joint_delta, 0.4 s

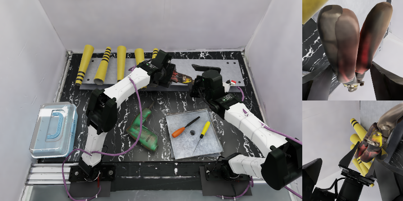R joints 26 71 52 -12 21 109, 375 -153 239, 89 3 -45, -45 9 -89, 86. L joints -40 122 110 -39 -10 -103, 436 -61 161, 59 -26 -76, 71 -27 65, 60. Camera -174 33 940, 51 1 -86, 0 -100 -1

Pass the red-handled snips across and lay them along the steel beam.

R504504511493518508499 L480523571502465463459
